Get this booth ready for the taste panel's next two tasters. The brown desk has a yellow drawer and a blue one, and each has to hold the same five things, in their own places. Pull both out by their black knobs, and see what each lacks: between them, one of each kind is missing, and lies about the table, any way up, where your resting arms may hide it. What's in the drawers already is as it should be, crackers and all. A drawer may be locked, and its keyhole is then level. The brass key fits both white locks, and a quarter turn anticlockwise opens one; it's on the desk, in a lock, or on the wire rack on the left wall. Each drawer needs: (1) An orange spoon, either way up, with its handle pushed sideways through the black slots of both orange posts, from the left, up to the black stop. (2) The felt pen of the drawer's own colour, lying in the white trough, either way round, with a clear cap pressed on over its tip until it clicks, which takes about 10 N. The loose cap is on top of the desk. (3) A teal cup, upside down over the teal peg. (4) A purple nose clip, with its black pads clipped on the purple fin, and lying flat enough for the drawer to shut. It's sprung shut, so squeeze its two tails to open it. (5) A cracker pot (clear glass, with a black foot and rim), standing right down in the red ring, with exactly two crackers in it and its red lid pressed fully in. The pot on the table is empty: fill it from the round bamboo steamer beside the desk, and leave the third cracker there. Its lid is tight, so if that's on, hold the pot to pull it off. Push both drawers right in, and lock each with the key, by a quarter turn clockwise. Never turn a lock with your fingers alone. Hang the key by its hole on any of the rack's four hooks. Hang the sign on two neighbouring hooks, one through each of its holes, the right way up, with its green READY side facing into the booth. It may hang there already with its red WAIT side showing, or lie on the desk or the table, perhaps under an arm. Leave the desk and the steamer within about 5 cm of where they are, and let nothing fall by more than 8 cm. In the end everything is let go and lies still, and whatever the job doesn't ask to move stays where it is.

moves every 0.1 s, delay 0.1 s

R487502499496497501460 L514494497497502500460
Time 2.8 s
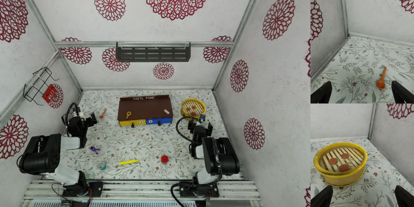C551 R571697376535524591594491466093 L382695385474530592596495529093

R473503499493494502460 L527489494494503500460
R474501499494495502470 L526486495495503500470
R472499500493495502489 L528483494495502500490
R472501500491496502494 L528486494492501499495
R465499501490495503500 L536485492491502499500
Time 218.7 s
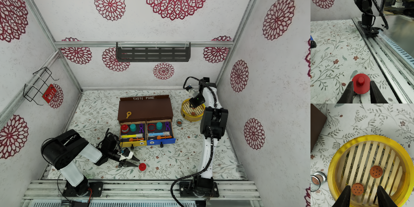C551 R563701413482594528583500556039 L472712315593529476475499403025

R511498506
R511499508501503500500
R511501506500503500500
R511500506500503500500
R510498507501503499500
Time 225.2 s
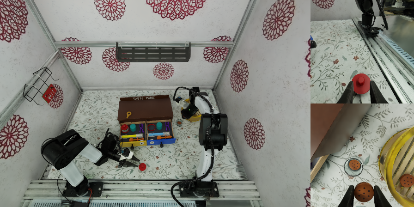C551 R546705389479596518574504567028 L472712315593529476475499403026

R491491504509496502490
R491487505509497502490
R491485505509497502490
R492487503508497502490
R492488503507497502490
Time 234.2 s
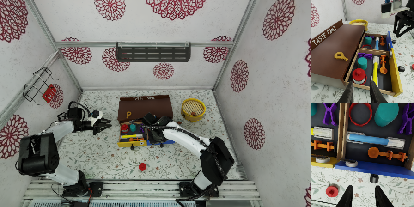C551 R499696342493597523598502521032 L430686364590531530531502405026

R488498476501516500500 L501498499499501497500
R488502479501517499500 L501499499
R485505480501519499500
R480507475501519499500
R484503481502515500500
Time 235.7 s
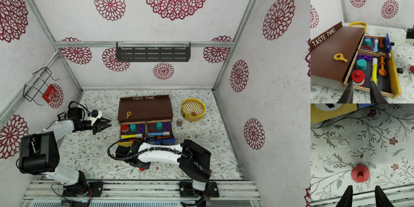C551 R481708314504598518598500481032 L430685364591528529530500405026

R494500500503504501500
R494500500503504501500
R493500499503503501500
R494499500503503501500
R495498503503502501500
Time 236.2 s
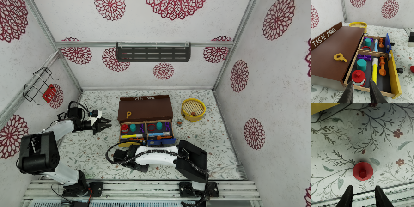C551 R479711312505598518597500477032 L430685364591528529530500405026

R497496505503502501500
R498496505
R499495505
R499495505
R499496505
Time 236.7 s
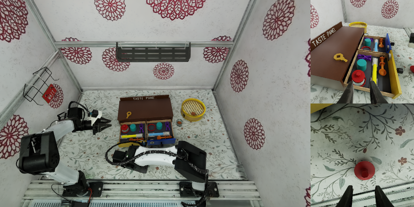C551 R478711311504598519597501475032 L430685364591528529530500405026

R500497504
R501498503
R502499501
R502499501
hold
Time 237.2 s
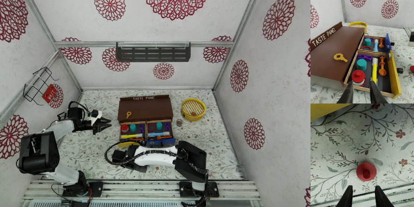C551 R478710312504598521597502475032 L430685364591528529530500405026

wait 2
R502508500
R503514501
R504519501499500499500
R505520500
R505520500
R504520501
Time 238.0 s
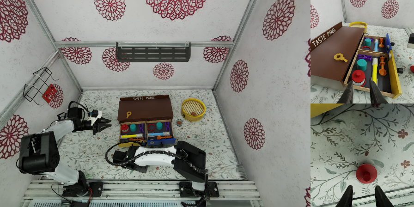C551 R478712313503598521597502475032 L430685364591528529530500405026

R505520501
R505518501
R505517501
R505517501
R506519502
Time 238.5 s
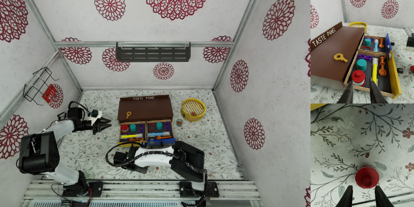C551 R478716313503598521597502475032 L430685364591528529530500405026

R506517501
R506514501
R505511501
R506510500
R506510500
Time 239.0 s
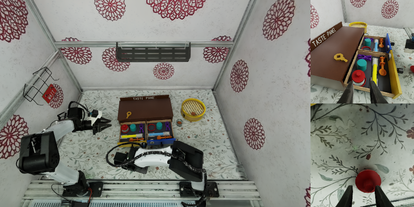C551 R478718313503598521597503475032 L430685364591528529530500405026

R507510500
R506509500
R503505500
R500502500
hold
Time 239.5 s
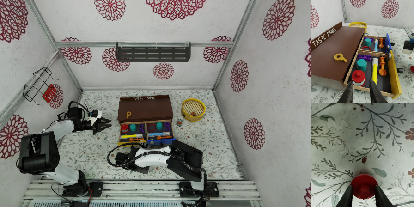C551 R479720313505598521597501475032 L430685364591528529530500405026

hold
hold
hold
R500500499499500500467
R500500499499500500467
R500500499499500500487
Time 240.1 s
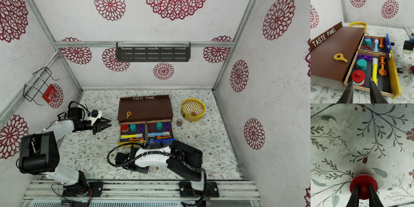C551 R479720313505598521597501475013 L430685364591528529530500405026

R500500499499500500487
R500500499499500500487
R501485499
R501470499
R503449503499498500490
R502430507501497502490
R513428519501492503490
R526434527501487502490
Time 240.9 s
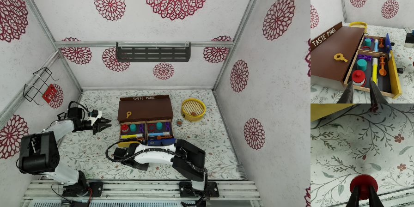C551 R479709315505598519597500476014 L430685364591528529530500405026

R536457532501484499490
R535474532501482498490
R530484530501479499490
R529490529500478499490
R527490531501478501490
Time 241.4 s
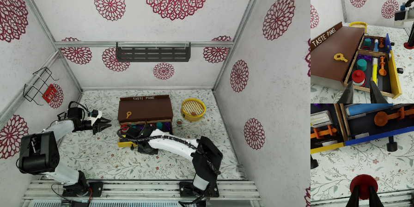C551 R492697329503598520599499490014 L430685364591528529530500405026

R524489532502478502490
R522489532502478503490
R520489533503478504490
R520490533503477504490
R520490534503477504490
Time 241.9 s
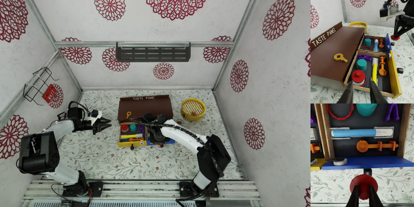C551 R506696343502599517600497509014 L430685364591528529530500405026

R519490534504477504490
R518490535504477504490
R517490537505477504490
R516491540505477504490
R514491542505477504490
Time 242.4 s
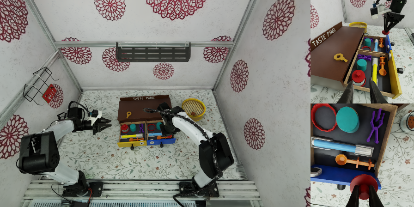C551 R519697355498599515596498529014 L430685364591528529530500405026

R514490544506477504490
R514490543506477504490
R515490543506478504490
R516492543506478504490
R517494542505478504490
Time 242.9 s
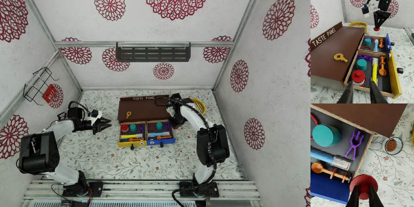C551 R529697370493599513588499548014 L430685364591528529530500405026

R517496540505478503490
R513502534504481503490
R508506526504483503490
R504508521504486503490
R500504519505489503490
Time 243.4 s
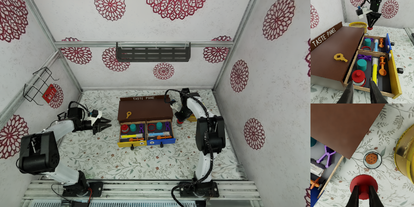C551 R539702381490599511577501564014 L430685364591528529530500405026

R498502519506492503490
R496500518506494503490
R495500517506495503490
R496500516506496503490
R496500515506497503490
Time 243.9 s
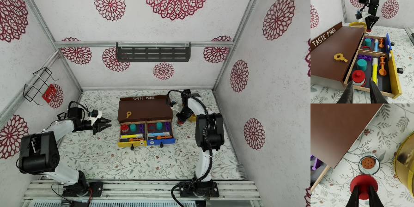C551 R540707384489599510572501570014 L430685364591528529530500405026

R496500513505498503490
R496502511504498503490
R496503509503498503490
R496501508503498503490
R495499507503499503490
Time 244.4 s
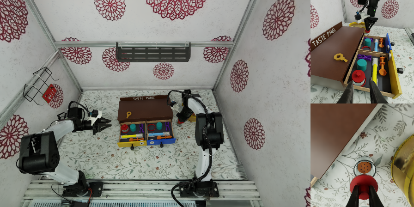C551 R541709386488599512571500571014 L430685364591528529530500405026

R495498506503499503490
R494497505503499503490
R494497504503499503490
R495498504502499503490
R496498503
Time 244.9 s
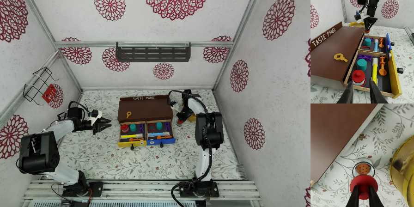C551 R541709387487598513570500571014 L430685364591528529530500405026

R497498502
R498498501
R499498501
hold
hold
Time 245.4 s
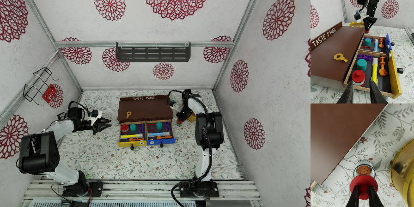C551 R540709388485598514570501572014 L430685364591528529530500405026

hold
R498501503
R497504506
R497506506
R498508505
R498507505
R498507504
R498508502
R499509500
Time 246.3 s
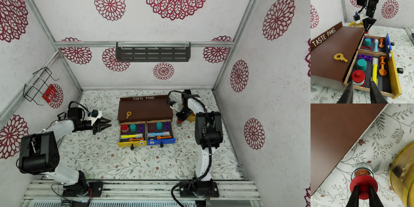C551 R540710389485598515570500572014 L430685364591528529530500405026

R499511499
R499512498
R500511497
R500509495
R500507497
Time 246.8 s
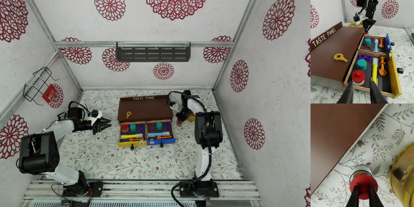C551 R540712390485598515570500572014 L430685364591528529530500405026

R501506499
R499505501
R497505501
R497505500
R497504499
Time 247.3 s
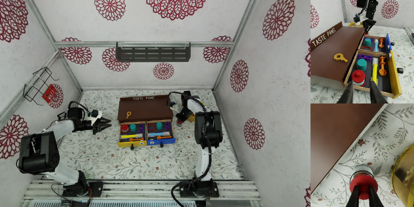C551 R540713389485598514570500572014 L430685364591528529530500405026

R498505499
R499506499
R499509498
R499511497
R500513496
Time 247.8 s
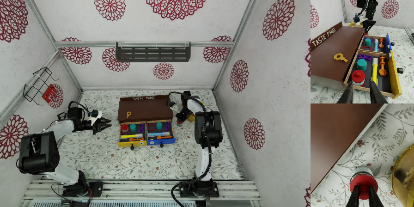C551 R540714389485598515570500572014 L430685364591528529530500405026

R500513496
R500511497
R499509497
R500508497
R499508497
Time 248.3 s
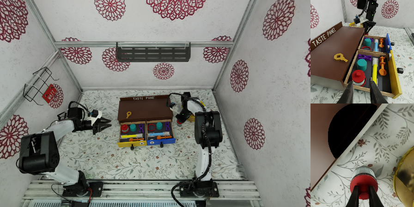C551 R539715389485598515570500572014 L430685364591528529530500405026

R500508497
R500508497
R500508497
R500508497
R500508497
R500508497
R500508497
R500508497
R500508497
R500508497
R500508497
R500509497
R500510497
R500497498
R500484499
R500472499
R499460501
R500464503
R500473500
R500483496
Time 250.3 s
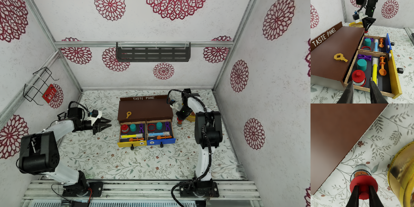C551 R539709390485598514570500572014 L430685364591528529530500405026

R500485497
R500484500
R500484501
R500485502503501499490
R499487503503500499490
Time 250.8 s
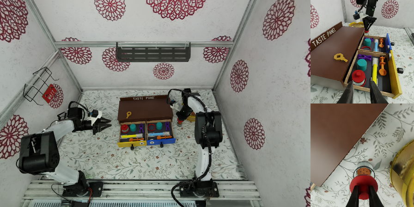C551 R539708388485598511570502572014 L430685364591528529530500405026

R500490502
R500494502
R500498501
hold
hold
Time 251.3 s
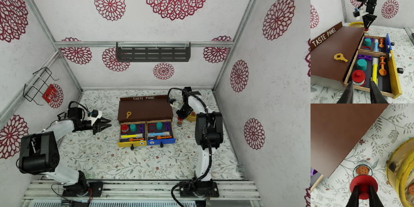C551 R539705389485598514570500572014 L430685364591528529530500405026

hold
hold
hold
R500503500501493500490
R500506499501485500490
R500509499500478500490
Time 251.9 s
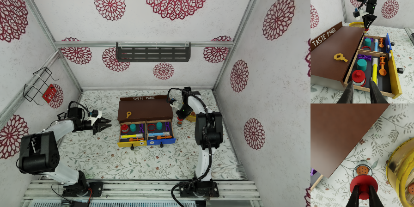C551 R539705389486598514568500573014 L430685364591528529530500405026

R499511498500474501490
R499513498499480502490
R498517498498487502490
R499519498497493502490
R500522497496496502490
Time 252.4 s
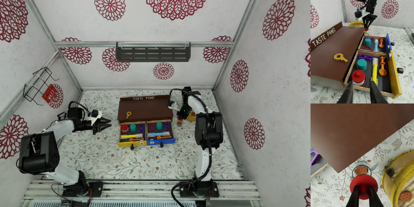C551 R539705389485598514551496586014 L430685364591528529530500405026

R500524497496497503490
R500526497495498503490
R500528495495498503490
R501529494494499502490
R501528493494499502490
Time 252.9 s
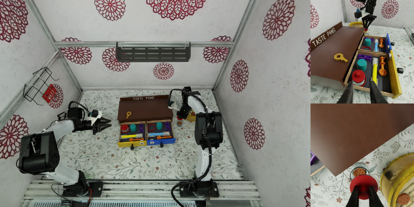C551 R538705390484598515549494587014 L430685364591528529530500405026

R501527494494499502490
R501528493494499502490
R501529493494499502490
R501528491494499502490
R501526491494499502490
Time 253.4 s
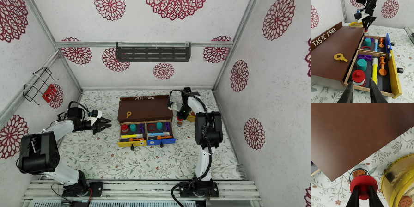C551 R538707390484598515549494587014 L430685364591528529530500405026

R502525492494499502490
R503523494495499502490
R501523495495499502490
R500523495494499502490
R500524493494499502490
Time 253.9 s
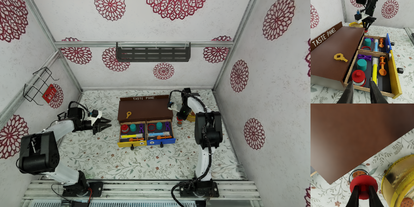C551 R538708390484598515549494587014 L430685364591528529530500405026

R499523492494499502490
R500523492495499502490
R501524492495499502490
R502527492494499502490
R501527492494499502490
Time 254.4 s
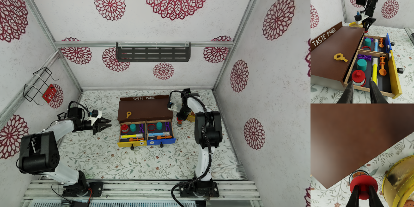C551 R538709390484598515549495587014 L430685364591528529530500405026

R501527492495499502490
R501529490494499502490
R501531489494499502490
R501527491495499502490
R501525492495499502490
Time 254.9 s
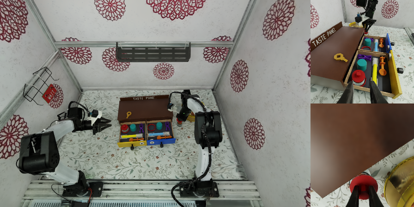C551 R539712389484598515549495587014 L430685364591528529530500405026

R501523493495499502490
R501522493495499502490
R501522492494499502490
R501522492494499502490
R501519492494499502490
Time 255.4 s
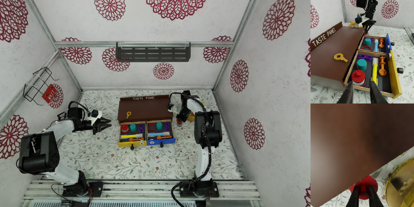C551 R538713390484598515549495587014 L430685364591528529530500405026

R503518491495500501490
R502517491495500500490
R502517492495500499490
R502517492495500498490
R502517492495500497490
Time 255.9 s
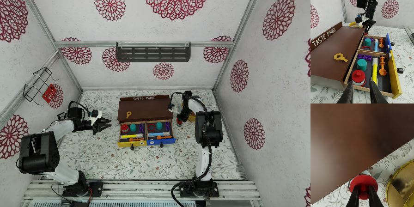C551 R539713390480597514549497587014 L430685364591528529530500405026

R502517492495500497490
R502516492495500497490
R503517492495500497490
R503517492495500497490
R503517492495500497490
R502516492495500497490
R503516492495500497490
R503507492495500497490
R504498492495500497490
R506489492495500497490
R507480493496500497490
R506480494497500497490
R506481499
R505483503
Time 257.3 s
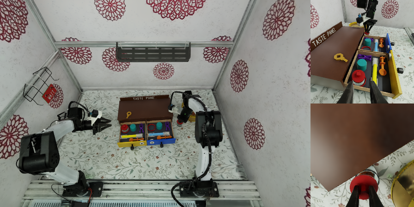C551 R539713387480598508548502588014 L430685364591528529530500405026

R504483505503500498490
R503483506503500498490
R503483507504500498490
R503485506504500499490
R502490503
